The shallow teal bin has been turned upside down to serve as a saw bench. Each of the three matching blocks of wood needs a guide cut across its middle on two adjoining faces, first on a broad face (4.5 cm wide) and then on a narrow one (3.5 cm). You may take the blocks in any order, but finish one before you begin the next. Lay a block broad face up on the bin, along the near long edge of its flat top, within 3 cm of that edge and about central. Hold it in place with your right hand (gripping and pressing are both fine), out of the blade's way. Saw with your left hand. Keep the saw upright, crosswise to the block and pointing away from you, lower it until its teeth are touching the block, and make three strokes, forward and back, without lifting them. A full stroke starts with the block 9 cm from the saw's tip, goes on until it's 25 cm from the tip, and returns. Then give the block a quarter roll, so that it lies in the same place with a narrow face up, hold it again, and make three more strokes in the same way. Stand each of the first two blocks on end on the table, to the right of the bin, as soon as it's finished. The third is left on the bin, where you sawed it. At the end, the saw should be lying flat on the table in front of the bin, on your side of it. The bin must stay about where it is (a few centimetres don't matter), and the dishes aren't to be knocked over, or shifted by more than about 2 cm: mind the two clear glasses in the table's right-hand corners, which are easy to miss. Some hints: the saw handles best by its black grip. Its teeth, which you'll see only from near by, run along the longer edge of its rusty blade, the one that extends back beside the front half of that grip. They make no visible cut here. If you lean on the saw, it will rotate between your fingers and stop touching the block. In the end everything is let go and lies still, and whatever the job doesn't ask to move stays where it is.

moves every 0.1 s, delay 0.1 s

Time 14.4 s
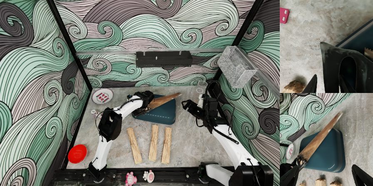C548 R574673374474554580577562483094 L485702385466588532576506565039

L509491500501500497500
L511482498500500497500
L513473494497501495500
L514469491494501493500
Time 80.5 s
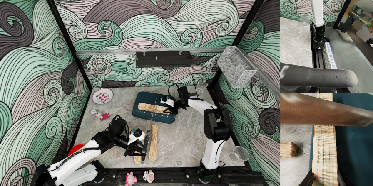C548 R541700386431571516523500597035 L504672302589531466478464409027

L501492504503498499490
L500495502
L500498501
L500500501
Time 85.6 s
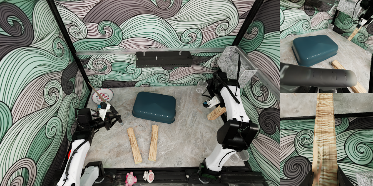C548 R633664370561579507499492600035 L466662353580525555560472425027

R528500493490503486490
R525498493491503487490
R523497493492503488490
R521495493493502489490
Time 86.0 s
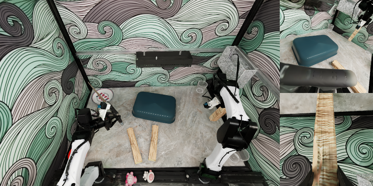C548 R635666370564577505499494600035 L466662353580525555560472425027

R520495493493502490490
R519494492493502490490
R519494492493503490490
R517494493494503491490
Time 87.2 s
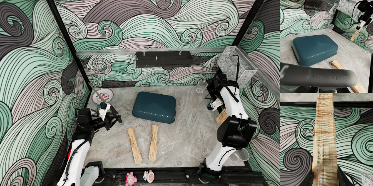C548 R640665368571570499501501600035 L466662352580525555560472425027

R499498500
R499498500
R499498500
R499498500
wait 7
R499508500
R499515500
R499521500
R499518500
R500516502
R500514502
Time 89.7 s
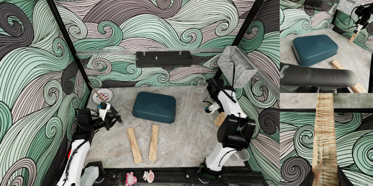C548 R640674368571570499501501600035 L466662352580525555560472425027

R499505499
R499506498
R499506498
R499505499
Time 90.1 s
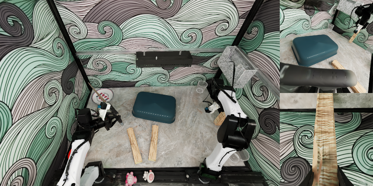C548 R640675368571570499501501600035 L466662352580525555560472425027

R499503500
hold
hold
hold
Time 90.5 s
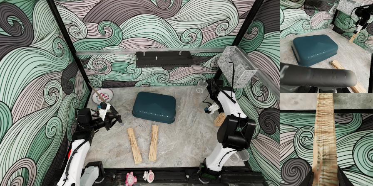C548 R640676368571570499501501600035 L466662352580525555560472425027

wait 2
R499500500500499501533
R500500500500499501532
R499500500499499501528
R499504500
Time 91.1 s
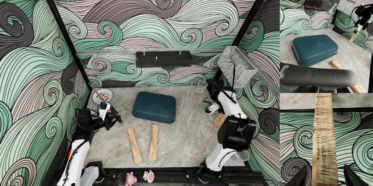C548 R640674368571570500501498600065 L466662352580525555560472425027

R499507500497499501500
R499506500497499501500
R499506500497499501500
R488493500497499501500
R477479499497499501500
R464465498500501503500
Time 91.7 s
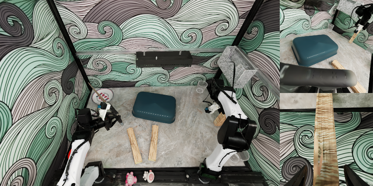C548 R639673368571570500500499600066 L466662352580525555560472425027

R458458494503504504500
R457478485504508507500
R457502480503510510500
R456520477503512513500
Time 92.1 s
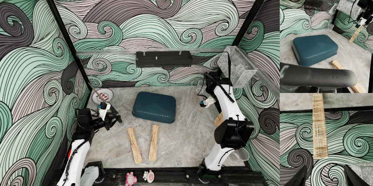C548 R625661369569572505501493600066 L466662352580525555560472425027

R467517482503510511500
R466515482506511511500
R464513482509511511500
R457515481510512512500
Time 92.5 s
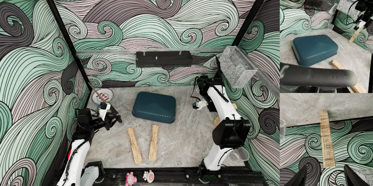C548 R616666366564577502509491599066 L466662352580525555560472425027

R465510485509510511500
R466511485508511511500
R464512483508512512500
R457515481509512513500
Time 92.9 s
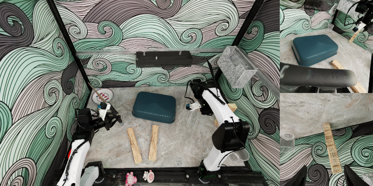C548 R605670363558581504517484597066 L466662352580525555560472425027

R465511485507510511500
R465510485507512511500
R464511484508513512500
R457514481508513513500
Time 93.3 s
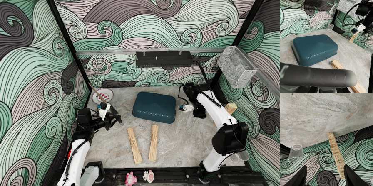C548 R594673360552585506525478594066 L466662352580525555560472425027

R466511484506511511500
R465509485507512512500
R463511485507513512500
R456513482508513514500
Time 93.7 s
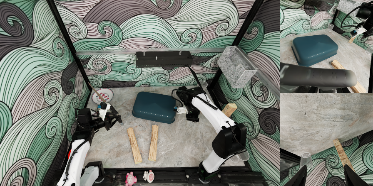C548 R583677356546589507533475591066 L466662352580525555560472425027

R465509486507511512500
R465508487507512512500
R463509487507513513500
R455512484507513514500
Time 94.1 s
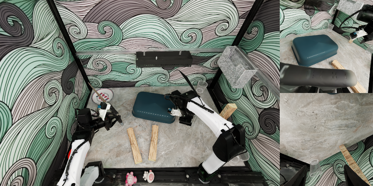C548 R572680352539591511541472587066 L466662352580525555560472425027

R465509486506512512500
R465508486506513513500
R463508485507514514500
R456510483508514515500
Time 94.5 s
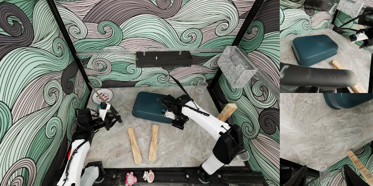C548 R562683349533593514550470581066 L466662352580525555560472425027

R464508486506512513500
R465508487506513513500
R463508486506513514500
R456510483507514515500
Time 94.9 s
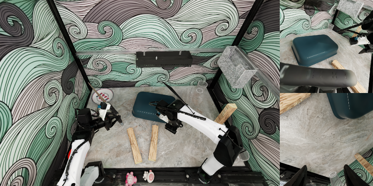C548 R551686345526595518558469575066 L466662352580525555560472425027

R464507486505511514500
R464507488505513515500
R462508487506514515500
R456510484506514516500
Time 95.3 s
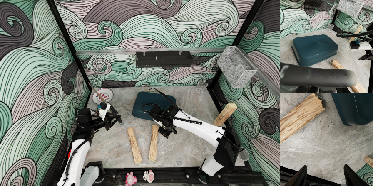C548 R539689340518595524568471567066 L466662352580525555560472425027

R463509486505511513500
R464510488504513514500
R462513488504514514500
R456516485505514515500
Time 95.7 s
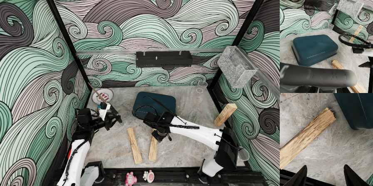C548 R530690336510595529574473561066 L466662352580525555560472425027

R463514488504511512500
R464514490505513512500
R463513491506514513500
R458516488507515514500
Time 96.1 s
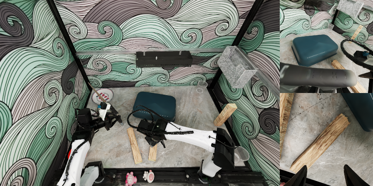C548 R519694331503595532581479554066 L466662352580525555560472425027

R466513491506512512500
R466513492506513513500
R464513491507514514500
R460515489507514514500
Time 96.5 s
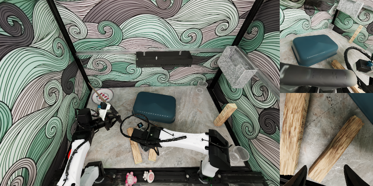C548 R508698326497592539588485545066 L466662352580525555560472425027

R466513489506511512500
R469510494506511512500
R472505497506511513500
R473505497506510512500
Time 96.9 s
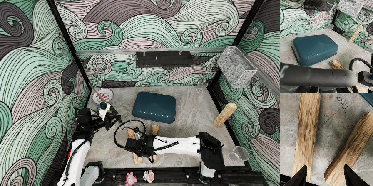C548 R500703322493590543591488539066 L466662352580525555560472425027

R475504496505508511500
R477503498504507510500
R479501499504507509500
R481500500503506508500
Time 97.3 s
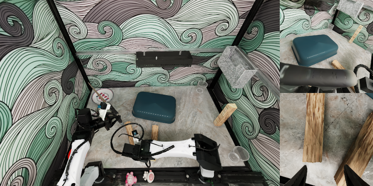C548 R496705319490588546594492534066 L466662352580525555560472425027

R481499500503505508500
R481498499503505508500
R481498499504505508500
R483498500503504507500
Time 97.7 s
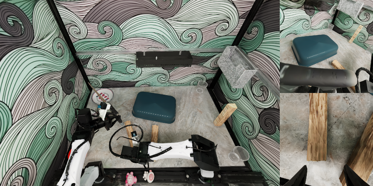C548 R493706318489587548595495531066 L466662352580525555560472425027

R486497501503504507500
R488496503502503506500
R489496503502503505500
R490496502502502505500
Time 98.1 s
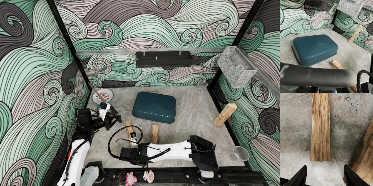C548 R492707318488586549595496530066 L466662352580525555560472425027

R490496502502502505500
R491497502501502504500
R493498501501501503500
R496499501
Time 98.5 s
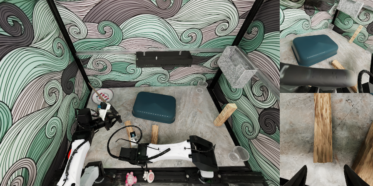C548 R489706318486585550596499528066 L466662352580525555560472425027

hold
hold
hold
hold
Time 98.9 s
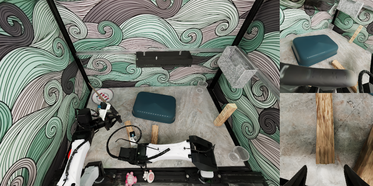C548 R489706319485585551596500528066 L466662352580525555560472425027

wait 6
R500502504506500501507
R498503508513499504507
R496511514518499505500
R493515519519499506500
R489507518515500507500
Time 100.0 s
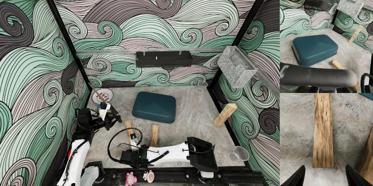C548 R490709320484579559596498529072 L466662352580525555560472425027

R488510517510500506500
R490511514506500504500
R494515513504500502500
R497515511
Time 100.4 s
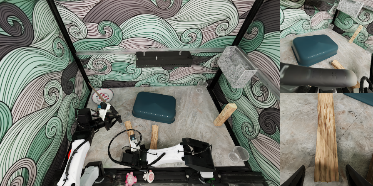C548 R487713323479572566596500530072 L466662352580525555560472425027

R499513511
R499511512
R500510511
R501511511
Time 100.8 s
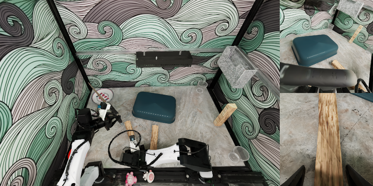C548 R485717324478571567595501530072 L466662352580525555560472425027

R501511510
R501510510
R502508508
R503505507
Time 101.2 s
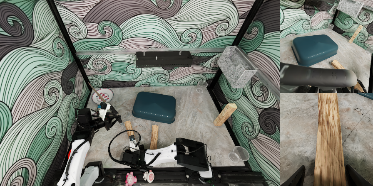C548 R485719326478571567595501530072 L466662352580525555560472425027

R503504506
R503504506
R503503506
R504503506
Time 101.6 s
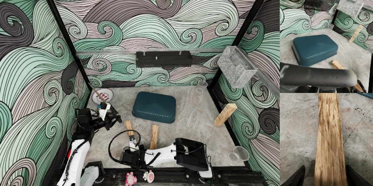C548 R485719326478571567595501530072 L466662352580525555560472425027

R504503505
R503503503
R501502502
hold
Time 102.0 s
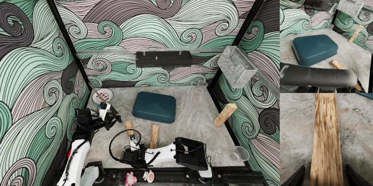C548 R486720327479571567596500530072 L466662352580525555560472425027

hold
hold
hold
hold
R500500500500500500460
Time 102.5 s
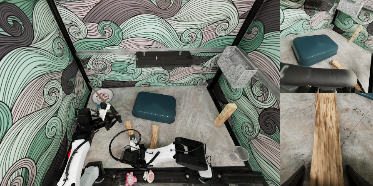C548 R486720327479571567596500530072 L466662352580525555560472425027

R500499500500500500460
R500499500500500500460
R499499499499500500460
R499500500499500500460
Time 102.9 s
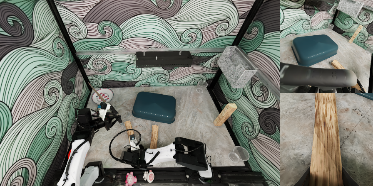C548 R486720327479571568596500530045 L466662352580525555560472425027

R499500499499500500460
R500481499
R500462499
R500444500
R498428500
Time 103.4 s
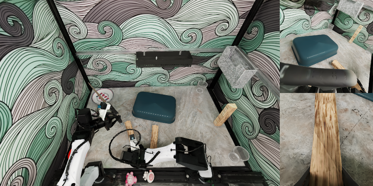C548 R487719327482572567595497530045 L466662352580525555560472425027

R495436501501500505490
R494452500502500506490
R498472500501500504490
R498480500501500503490
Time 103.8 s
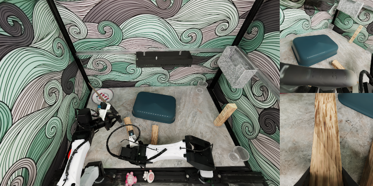C548 R486707327482573566596497529045 L466662352580525555560472425027

R495479500501500505490
R493478500502500506490
R492478501502500507490
R492480501502500506490
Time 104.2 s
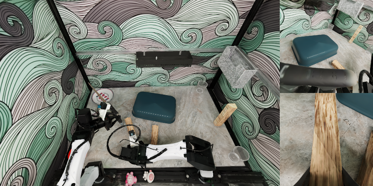C548 R487706327483573566595495529045 L466662352580525555560472425027

R494485501501500505490
R496493500
hold
R500503500
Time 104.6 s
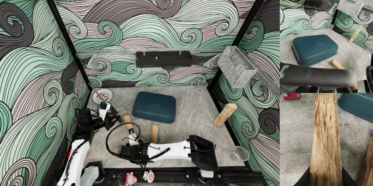C548 R485701327479572567596500529045 L466662352580525555560472425027

R500502500
R500502500
R500502500
R500502500
R500502500
R500502500
R500502500
R500502501
R513490514499492499490
R526478528498485499490
R532471535497478498490
R525465536497473500490
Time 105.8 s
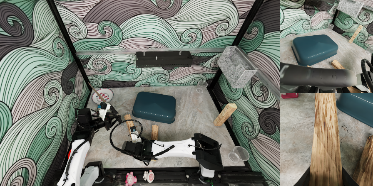C548 R492699333478573565594498535045 L466662352580525555560472425027

R512470528497467500490
R506481521496463499490
R505488519496462498490
R506488520497463500490
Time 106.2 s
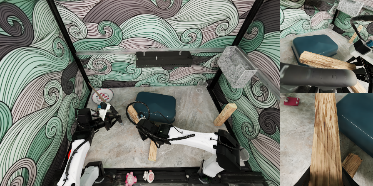C548 R502689347467575557585498553045 L466662352580525555560472425027

R500488512497468502490
R501486511498470505490
R502482513499470506490
R505478519499470508490
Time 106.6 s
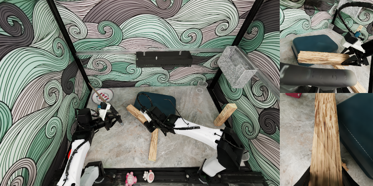C548 R509689356458579544569497572045 L466662352580525555560472425027

R510476524500471509490
R510479523501471510490
R509487518500469509490
R499495506498473508490
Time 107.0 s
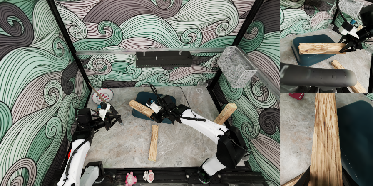C548 R519684367450577540560496580045 L466662352580525555560472425027

R501497505498474508490
R505495507498474510490
R510491513499472512490
R506491510499478512490
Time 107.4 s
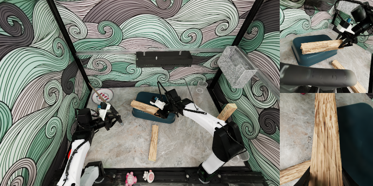C548 R526685374445577531546496589045 L466662352580525555560472425027

R505494508499478512490
R504497506499478513490
R504498508499477514490
R508503510499482514490
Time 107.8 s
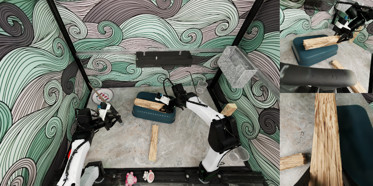C548 R534686382441576527535494593045 L466662352580525555560472425027

R505505507499484514490
R499505502498486514490
R492501498497487514490
R489500494497490514490
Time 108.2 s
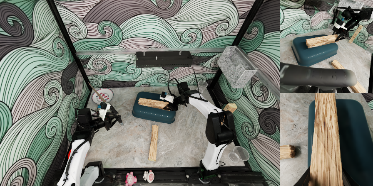C548 R542690388439575524529492595045 L466662352580525555560472425027

R486500491496492514490
R485502490495493514490
R486505490495494514490
R487508489494494514490
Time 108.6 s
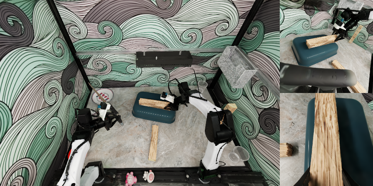C548 R542691389439575525527491596045 L466662352580525555560472425027

R488509489493494514490
R487508490494495514490
R487508490494495514490
R486505489494494514490
